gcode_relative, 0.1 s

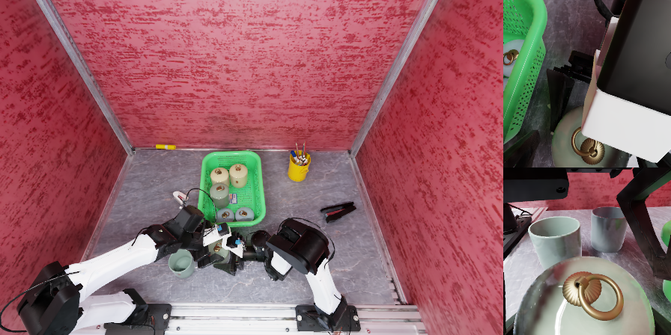R 196 58 55, 8 97 -21, 100 -8 0, 88. L 203 61 106, 16 -61 -78, -96 -26 1, 88. Camera -96 -51 923, 62 0 -78, 1 -100 1

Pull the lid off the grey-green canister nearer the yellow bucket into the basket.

T1 G91 G1 X0.0 Y0.0 Z0.0 A0.0 B0.0 C0.0 S88.6
T2 G91 G1 X0.0 Y0.0 Z0.0 A0.0 B0.0 C0.0 S88.6
